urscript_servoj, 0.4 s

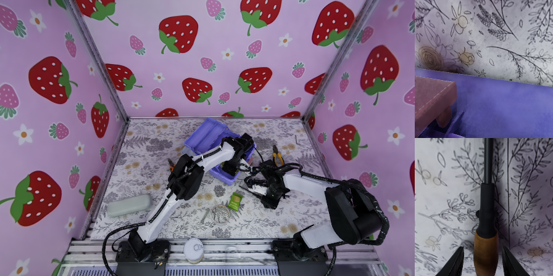R joints 23 86 40 -45 0 -35, 195 -225 20, -1 -1 -100, 84 -54 -1, 45. L joints -47 144 125 -58 -3 77, 374 -85 32, 20 -13 -97, -80 55 -24, 76. Camera -124 53 877, 63 0 -78, -1 -100 0
servoj([0.3998, 1.4959, 0.6950, -0.7877, 0.0009, -0.6136]) # right
rq_move(130) # right
servoj([-0.8225, 2.5095, 2.1891, -1.0079, -0.0537, 1.3504]) # left
rq_move(45) # left

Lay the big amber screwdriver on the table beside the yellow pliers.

servoj([0.3945, 1.5069, 0.6940, -0.7651, -0.0027, -0.6276]) # right
rq_move(161) # right
rq_move(43) # left
